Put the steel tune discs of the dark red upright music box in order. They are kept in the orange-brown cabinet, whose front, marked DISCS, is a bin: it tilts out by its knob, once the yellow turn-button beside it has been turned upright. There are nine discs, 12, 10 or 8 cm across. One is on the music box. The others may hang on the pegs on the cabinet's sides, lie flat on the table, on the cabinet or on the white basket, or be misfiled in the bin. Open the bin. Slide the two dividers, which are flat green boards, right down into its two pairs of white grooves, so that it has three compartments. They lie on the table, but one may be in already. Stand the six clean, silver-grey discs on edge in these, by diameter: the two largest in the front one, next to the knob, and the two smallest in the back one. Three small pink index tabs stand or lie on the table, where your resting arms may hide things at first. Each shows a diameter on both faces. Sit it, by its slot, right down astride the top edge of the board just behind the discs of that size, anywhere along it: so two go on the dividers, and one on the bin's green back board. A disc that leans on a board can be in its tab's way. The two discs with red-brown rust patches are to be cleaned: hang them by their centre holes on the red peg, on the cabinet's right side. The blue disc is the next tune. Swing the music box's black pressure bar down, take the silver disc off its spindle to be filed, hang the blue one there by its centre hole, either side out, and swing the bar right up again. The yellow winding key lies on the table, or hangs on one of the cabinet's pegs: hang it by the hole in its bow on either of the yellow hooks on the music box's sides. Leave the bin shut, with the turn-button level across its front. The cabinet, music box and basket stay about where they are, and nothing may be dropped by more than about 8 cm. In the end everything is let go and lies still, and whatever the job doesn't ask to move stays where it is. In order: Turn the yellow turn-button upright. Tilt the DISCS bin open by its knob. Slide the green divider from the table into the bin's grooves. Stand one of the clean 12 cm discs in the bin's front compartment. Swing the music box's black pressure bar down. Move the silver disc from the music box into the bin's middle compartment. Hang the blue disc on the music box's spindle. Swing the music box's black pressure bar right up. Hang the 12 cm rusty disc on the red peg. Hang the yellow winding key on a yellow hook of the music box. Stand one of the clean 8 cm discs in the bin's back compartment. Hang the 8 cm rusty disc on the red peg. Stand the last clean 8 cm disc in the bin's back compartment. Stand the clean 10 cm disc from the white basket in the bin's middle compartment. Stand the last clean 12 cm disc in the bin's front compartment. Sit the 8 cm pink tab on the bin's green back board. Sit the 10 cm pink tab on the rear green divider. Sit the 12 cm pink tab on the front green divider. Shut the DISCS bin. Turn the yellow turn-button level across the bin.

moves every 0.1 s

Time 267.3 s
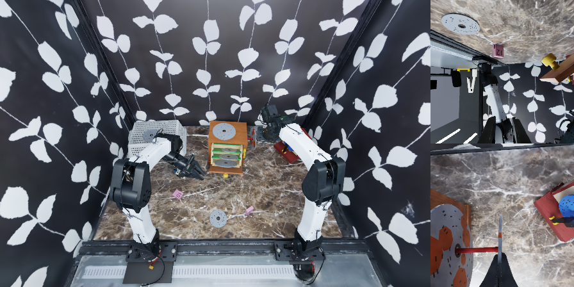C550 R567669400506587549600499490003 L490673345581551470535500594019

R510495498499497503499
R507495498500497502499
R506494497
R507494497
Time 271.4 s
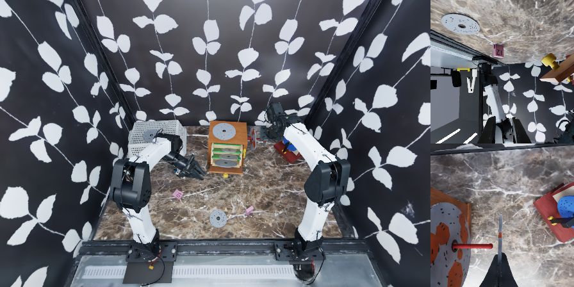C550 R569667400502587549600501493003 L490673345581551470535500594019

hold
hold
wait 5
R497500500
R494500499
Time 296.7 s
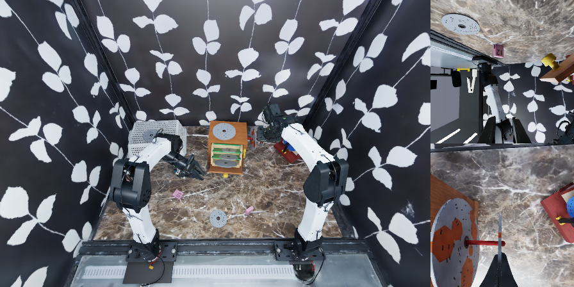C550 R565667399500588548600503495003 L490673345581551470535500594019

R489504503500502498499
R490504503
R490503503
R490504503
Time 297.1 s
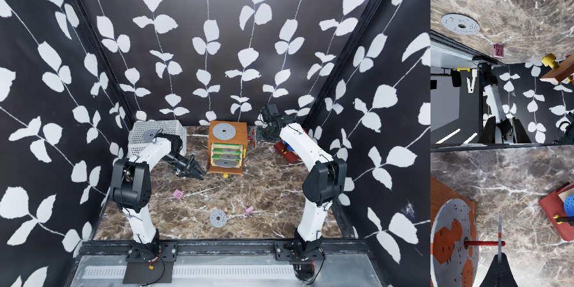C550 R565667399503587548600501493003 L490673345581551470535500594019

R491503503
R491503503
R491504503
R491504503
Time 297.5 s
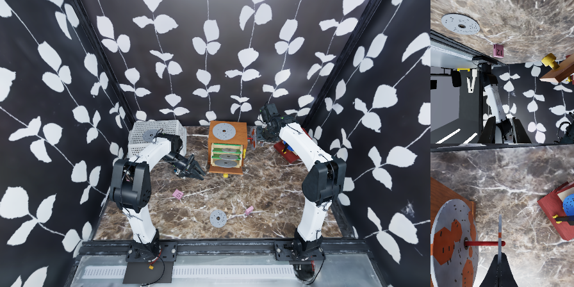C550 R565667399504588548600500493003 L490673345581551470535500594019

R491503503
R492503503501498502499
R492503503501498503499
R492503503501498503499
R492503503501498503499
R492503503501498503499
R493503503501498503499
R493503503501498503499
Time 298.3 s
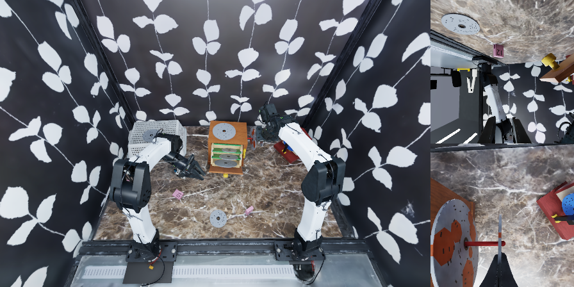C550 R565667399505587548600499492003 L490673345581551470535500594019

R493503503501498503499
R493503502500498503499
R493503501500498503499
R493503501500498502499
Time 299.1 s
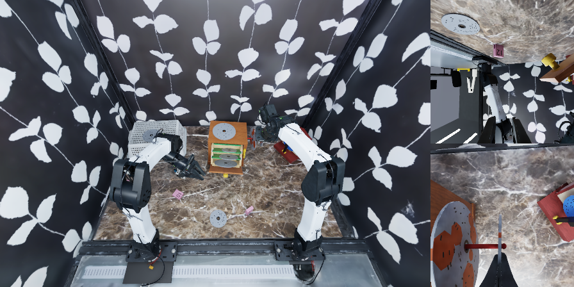C550 R565668400504587549600499492003 L490673345581551470535500594019

R496501500
R498501500
hold
hold
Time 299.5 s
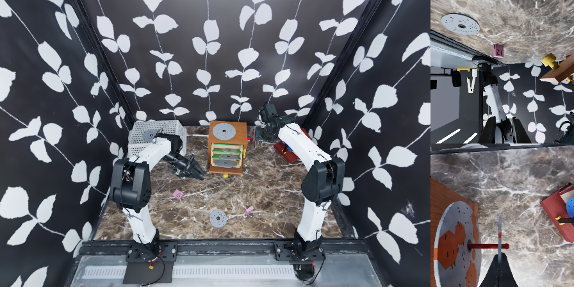C550 R564668400503587549600501493003 L490673345581551470535500594019

hold
hold
hold
hold
R497502501
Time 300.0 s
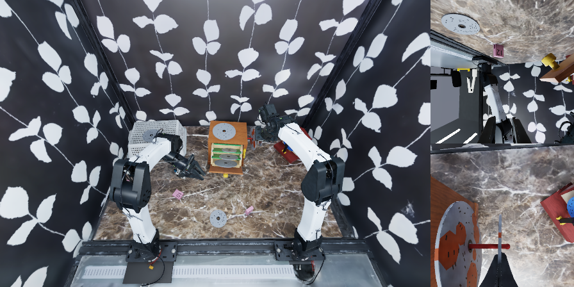C550 R564668400503587549600501493003 L490673345581551470535500594019

R493503503
R494503503
R495503503
R495503503
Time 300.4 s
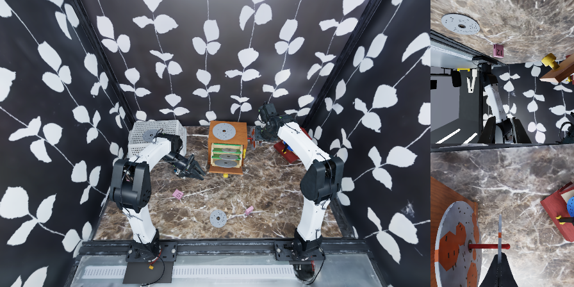C550 R564668400503588548600501493003 L490673345581551470535500594019

R495503503
R495503503
R495503503
R496503503
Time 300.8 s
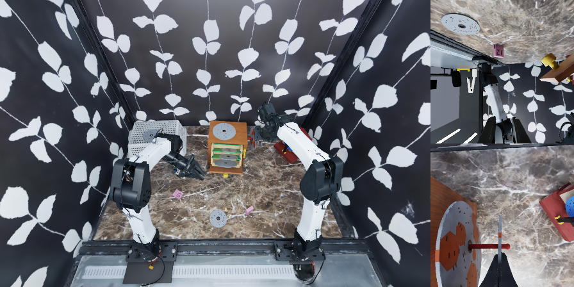C550 R563668400504588548600499493003 L490673345581551470535500594019

R497503503
R497502503
R496502503
R497502503
R497503503
R497502503
R497503503
R497503503
R497503502501500502514 L501509496506504507540
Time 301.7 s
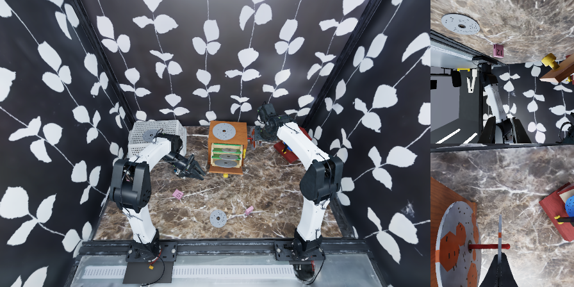C550 R563668400504587548600499492004 L490673345580551470535500594028

R497503502500500501510 L502519493511508515540
R499501497499500501507 L507527483518514522540
R507499483494501498500 L512529475523518526537
R510491476494501498500 L513529472526520528528
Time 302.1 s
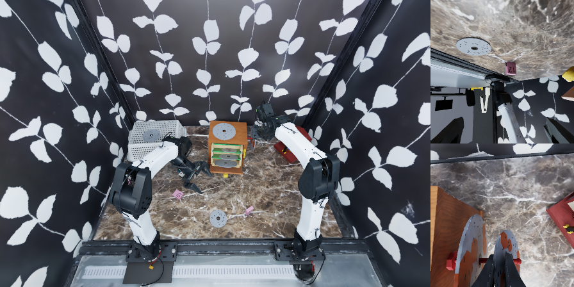C550 R560669404501585552600503493013 L494680338564569466551495586090

R510485471493501497500 L512529476528519529510
R509476467493501497500 L510531480529518529500
R509467463494501497500 L510532481530518529500
R509463464496501498500 L510530481530518528500
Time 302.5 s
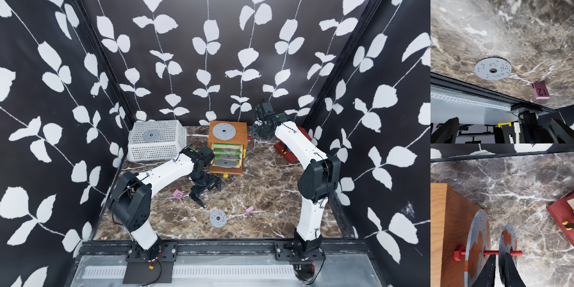C550 R559665402501586551600503494013 L500689325533590472574493567094

R511464465497501498500 L512528482530518527500
R513472468496501498500 L511524485528516523500
R513480472496501497500 L511522487525514520500
R513487474495501497500 L507520493520510516500
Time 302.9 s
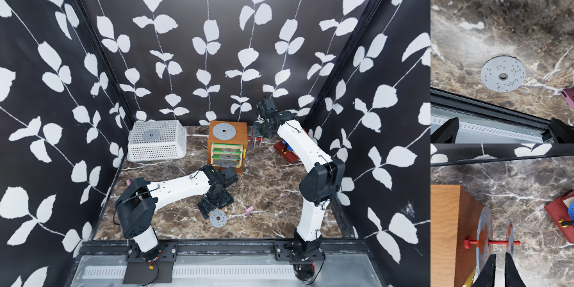C550 R559660400500585552600504494013 L506695314509599489588497547094

R513489475495501497500 L505519496516508514500
R513489475495501497500 L502512503512503509500
R512488476496501497500 L501507508509500505500
R512489478496501497500 L501503510507499502500
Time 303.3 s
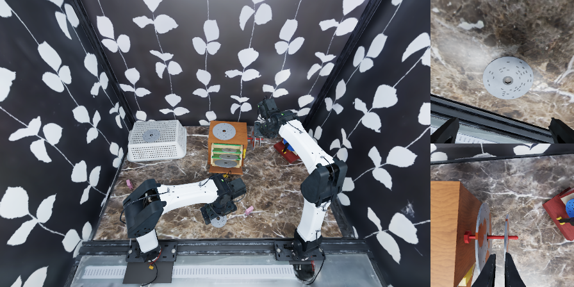C550 R560658398500585552600504494013 L506698312499600496591502542094

R510494482496501497500 L501502509506499501500
R508502487495501497500 L502502508505499501500
R506508493495501497500 L502502507504499500500
R504508497497501498500 L502502506503500500500
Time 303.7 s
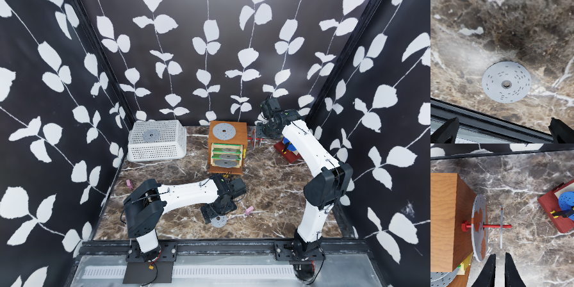C550 R562656394502587550600502493013 L506698314499600499591501542094

R502505500 L502501504
R501504502 L501501502
R500504502
R500504502
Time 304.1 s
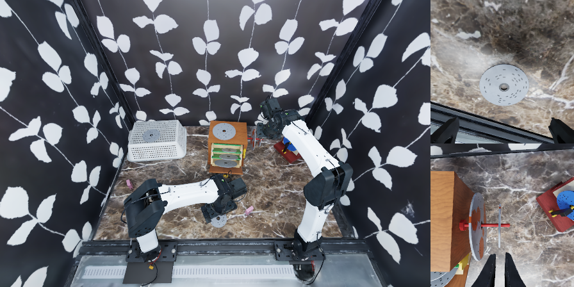C550 R562656393502587549600501493013 L506699315499600500591501542094

R500504502
R500504502
R499504502
R499504501
R499504501
R499504502
R499503502
R499502502
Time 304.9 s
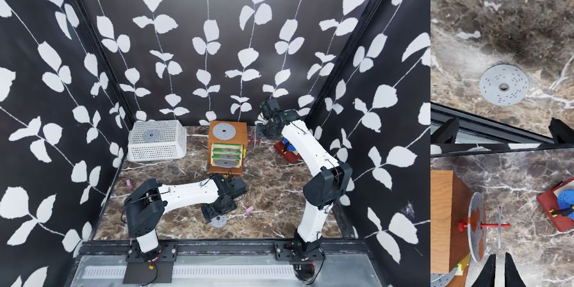C550 R562657394503587549600501493013 L506699315499600500591501542094

R500500501
R500500500
hold
L504507501501500499500
L508514503502500497500
L506527502
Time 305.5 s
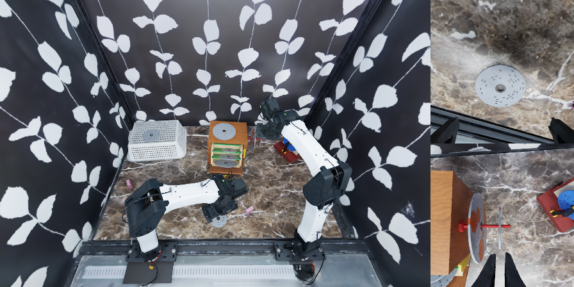C550 R562657394503587549600501493013 L508700315500600501591499542094

L502537500500500499500
L500538499500500501500
L502533500
L502524500501500499500
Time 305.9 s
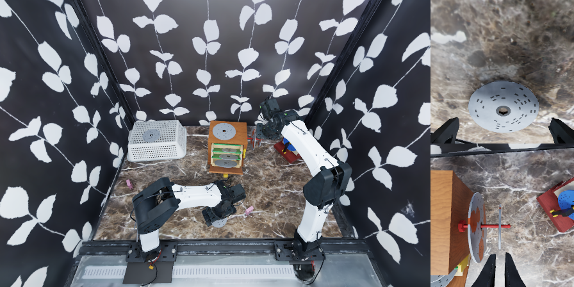C550 R562657394503587549600501493013 L507711314498600500591502542094

L501519499
L501512500
L500508500
L499504500
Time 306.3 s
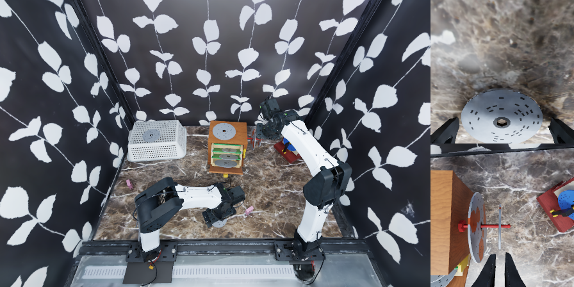C550 R562657394503587549600501493013 L507714314499600501591501542094

L499504500
L499504500
L499504500
L499504500
L499504499
L499504499
L499504500
L499504500
L499504499
L498504499
R498500498499499501517 L498503500500500501460
R497500496498499502517 L498501501499500501460
R488500488495497506510 L500501502500499500460
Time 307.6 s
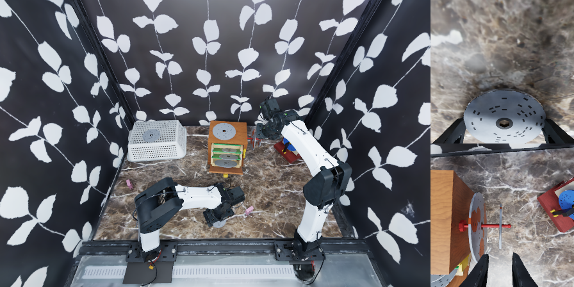C550 R562657394502587549600502493029 L506714314498600500591502542079

R481500480492496510500 L498501501499499501460
R467496468488494517500 L497493499498499501460
R454490458486491522500 L497486498
R443482450485489526500 L497469500496496497490
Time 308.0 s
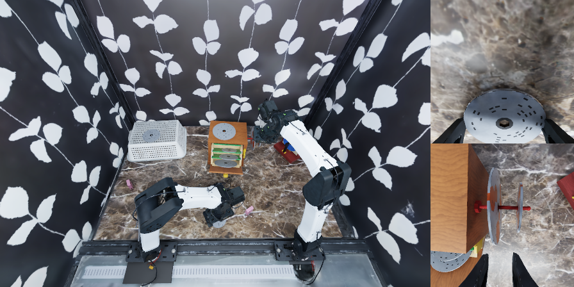C550 R553660386488592537599514497029 L506714313497600499591503542079

R439476446486489529500 L497453503494492493490
R440472443486489530500 L495435513492484485490
R441470443485490531500 L489426522490477480490
R442474442484489531500 L481426524488473478490
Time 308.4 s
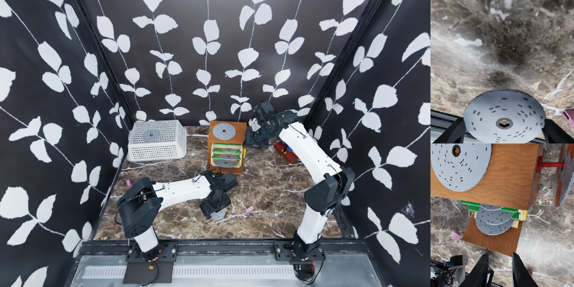C550 R536654372460589523591540503029 L504698320512599495582493556079

R442479441482489530500 L479428522486473478490
R443481442482488529500 L481429519485473477490
R442478444483488529500 L483428518485473476490
R448477449486489527500 L483427519486473475490
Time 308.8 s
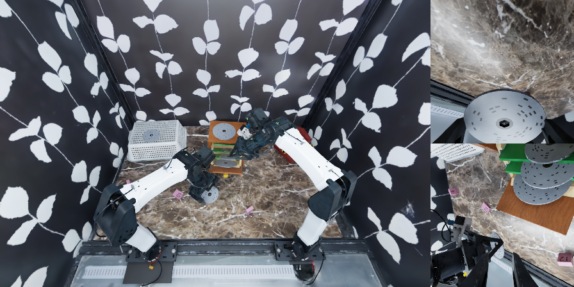C550 R520653356439579502579561502029 L496680331535593493558484580079

R454477453487490525500 L483426520487473474490
R465479463490492520500 L485431519489476476490
R473480471493494516500 L486436516491478478490
R483482481496496512500 L490448510493484482490
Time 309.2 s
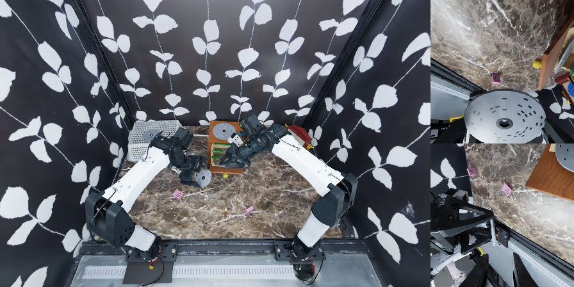C550 R510651346428568489569573499029 L490663341555584499530482593079

R490484487499497509500 L493456506495488485490
R495484491500498507500 L497467500497493489490
R496486492501498505500 L500475496498496492490
R497487492501498505500 L502481495499498494490
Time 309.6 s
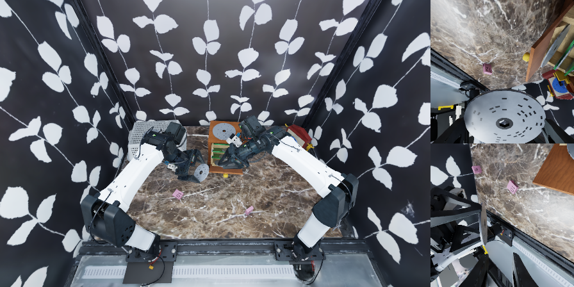C550 R508650345425566488566575498029 L488658342560580500522484596079

R498487492501498504500 L501482495500499495490
R498489493501498503500 L501483496501499495490
R498493495 L501482497501499495490
R499497498 L501484498502499495490
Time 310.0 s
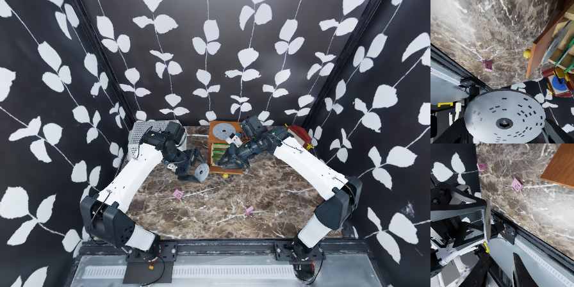C550 R508648343424563488564577500029 L488655342562578500521484596079

L500489498501500497490
L500495498
hold
hold
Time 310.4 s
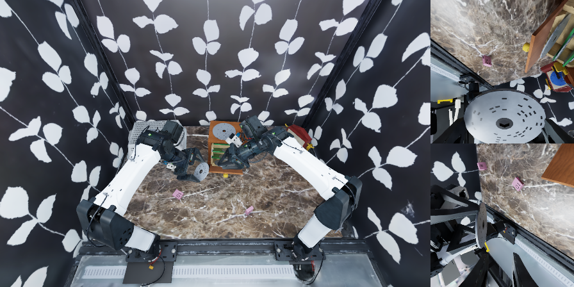C550 R508647343424563487564577500029 L488653341564577500520483596079

L500502501
L500502502
L500502502
L500502502
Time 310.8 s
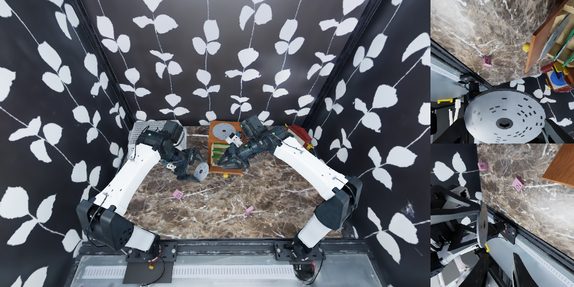C550 R508647343423563488564577500029 L488653341564577500520483596079

L500502502
L500502502
L500502501
hold
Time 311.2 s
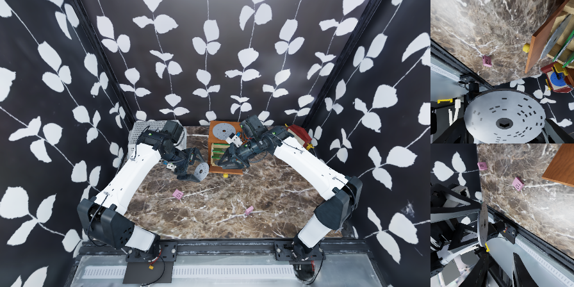C550 R508647343424563487564577500029 L488653341564577500520483596079

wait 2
R494499501
R489498501499501499500
R479494501500500499500
R470496501
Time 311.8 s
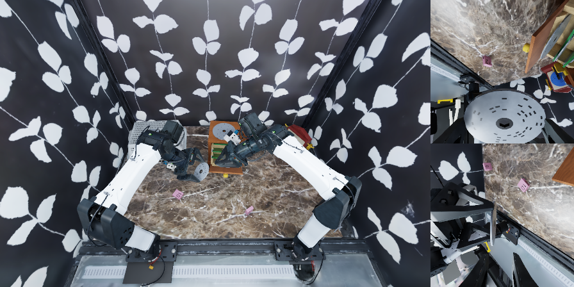C550 R504643343422562488562578503029 L488653341564577500520483596079

R470506501499501498500
R475515501498502497500
R480521501498502497500
R481524503498502497500
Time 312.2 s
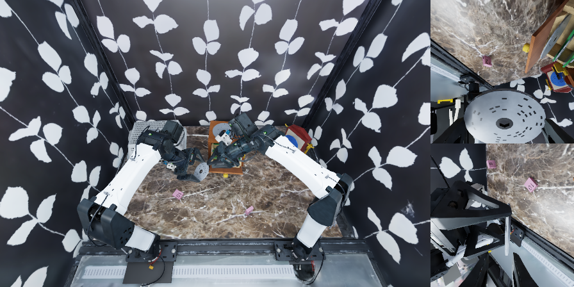C550 R497643341423562487562578504029 L488653341564577500520483596079

R484525503497502497500
R486526502497502497500
R490521503498502497500
R493517503498502497500
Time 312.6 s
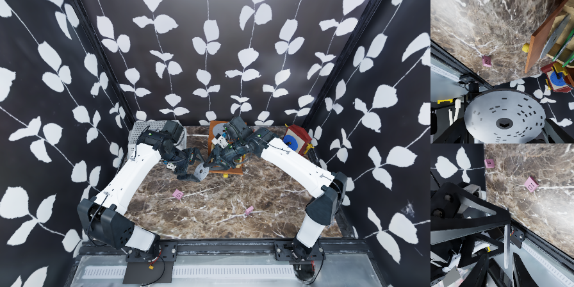C550 R494646340423563486563578503029 L489653341564577500520483596079

R495515504499502498500
R496514504498502498500
R496514503498502498500
R497514503498501498500
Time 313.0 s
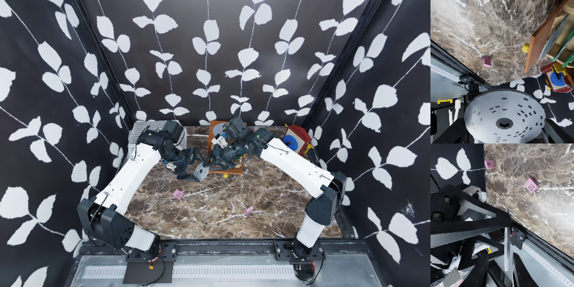C550 R493647341423563487563578503029 L488653341564577500520483596079

R497513502499501498500
R497510502
R498504500
R499500500
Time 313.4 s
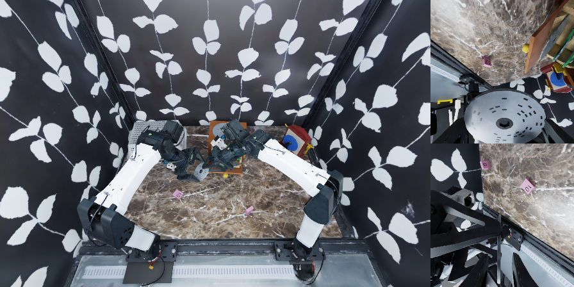C550 R493650341424564487564577501029 L488653341564577500520483596079

hold
hold
hold
hold
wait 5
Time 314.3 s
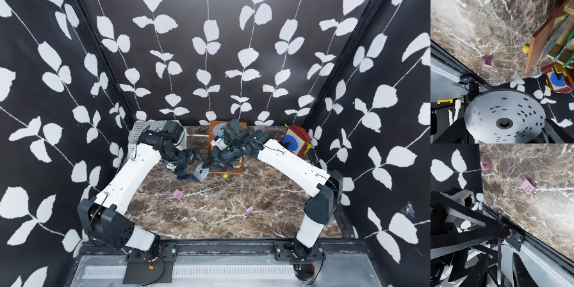C550 R492650341424564487564577501029 L488653341563577500520483596079

R501498500500500500472
R501499500500500500472
R501499500500500500488
hold
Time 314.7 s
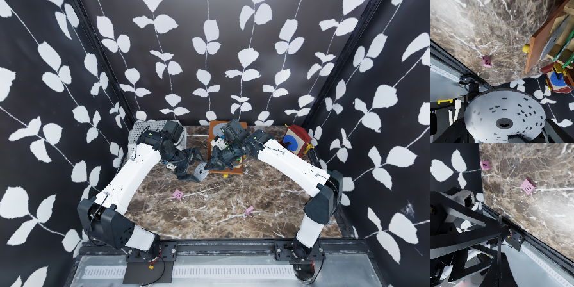C550 R493650341424564487564577501003 L488653341564577500520483596079

hold
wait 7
L499500497499500500517
L498501495498501500517
R503502498501499498499 L492494494499502501515
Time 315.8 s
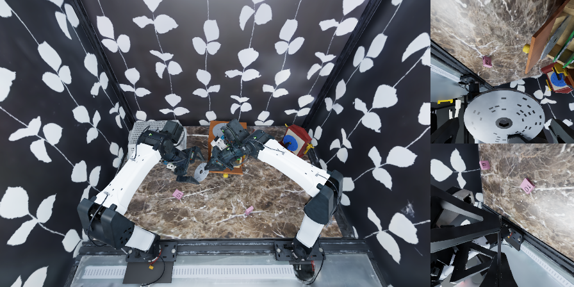C550 R493650341425564487565576501003 L488654341563577500521483596094

R505504497502497496499 L485487494
R510507500508493491499 L471479510504499503500
R514508503513489487499 L462474526509496504500
R517509508520483482499 L456487541511493507500
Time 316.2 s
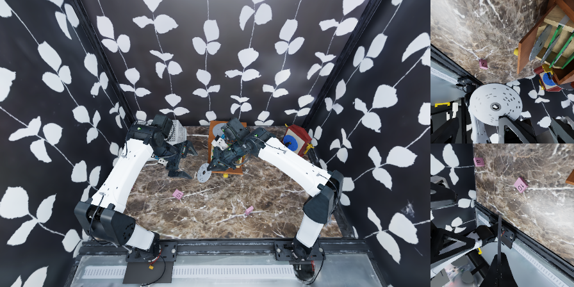C550 R496650341430570487569571511003 L479647346562578507517478596095

R519515510524479477499 L454504548510492511500
R522520512526476473499 L454516552510492513500
R524522512527475470499 L454518557511491513500
R525521517528474469499 L454515561514490513500
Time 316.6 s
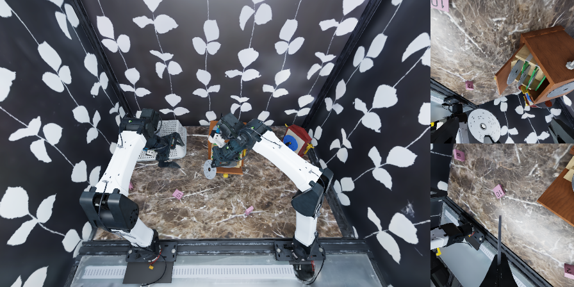C550 R501651346448585495576549543003 L465652360551584519509473596095

R525520523529474469499 L453511565516490513500
R524518532530474469499 L452510567517490514500
R523517538530474469499 L451510568518489514500
R521515543531475469499 L450510568518489514500
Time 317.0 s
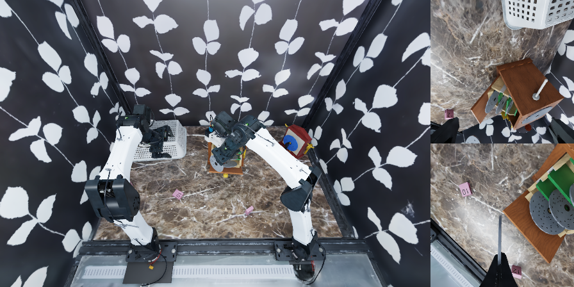C550 R506654355471595513570512570003 L450658378538586534503462593095

R520514544531475470499 L450509569518489515500
R519512542530476470499 L449508570518488515500
R517511541530476471499 L448506571518488515500
R515510536529478473499 L447505570518488515500
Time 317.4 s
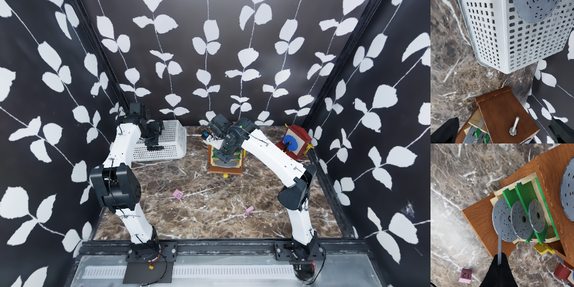C550 R513659366492594532549476584003 L436664395523585547498452588095

R514504532528479476499 L446504570518488515500
R511491528528481481499 L447505569518488515500
R508483527528482485499 L448505568517488514500
R507484524526485486499 L452505562516489513500
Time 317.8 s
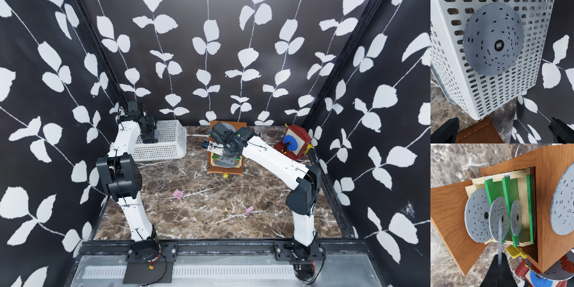C550 R518663372503586550523451584003 L422670413507581559495442581095

R507489521523486487499 L455503557515490512500
R506492517518490489499 L465500544512492510500
R505493513515492492499 L472496536511493508500
R502490511512496496499 L481492525509496506500
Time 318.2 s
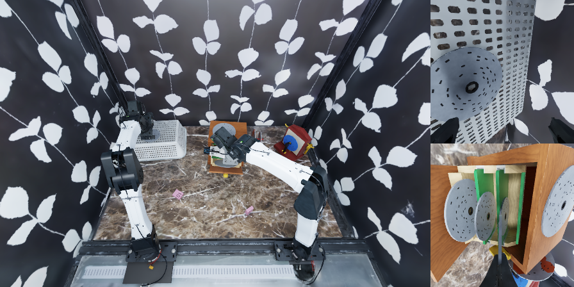C550 R521664375506579561507439579003 L414674423497577564494436576095

R500489508509498499499 L486491518507497505500
R499487506507500500499 L489491514506498504500
R499489504506501501499 L490492512505498503500
R500490503505501501499 L491494511504498503500
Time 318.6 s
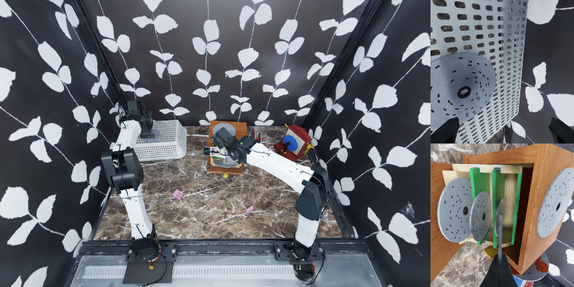C550 R521664376506577564504436577003 L413673425496575566494434575095

R500490503505501501499 L491495510504498503500
R500492502504501501499 L492496508503499502500
R500495500 L495498505
L497498503
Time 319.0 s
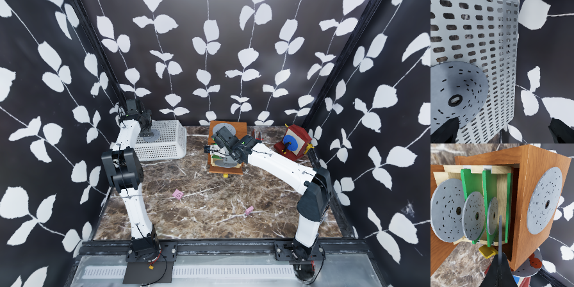C550 R521661377506574567506433574003 L411672427493573568494432573095

R500502499
R500502500
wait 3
R500503501
R501505502500500501499
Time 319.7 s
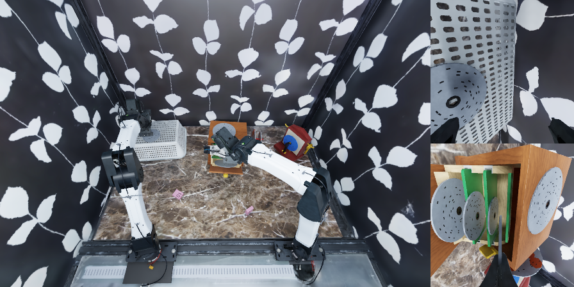C550 R521661377506574567505433574003 L410671428493573568495431573095

R501509504
R501511505
R501509509
R500509511
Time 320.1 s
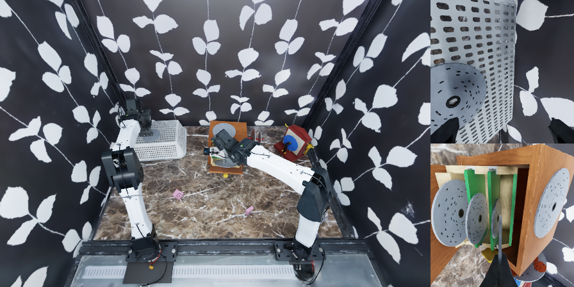C550 R520664377506574567505433574003 L410671428493573568495431572095

R500511513
R500514515
R500519517
R499524519
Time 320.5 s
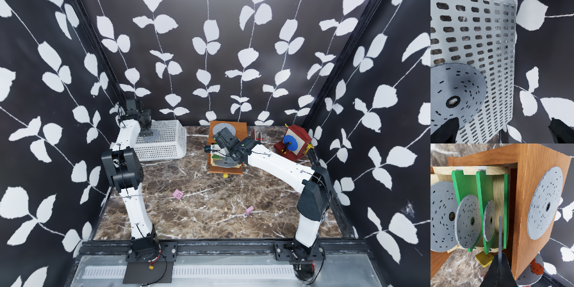C550 R521664381504572569507431572003 L410671428493573568495431572095

R499531521496498499499
R499535522496499498499
R499532519496499498499
R499528517497498499499
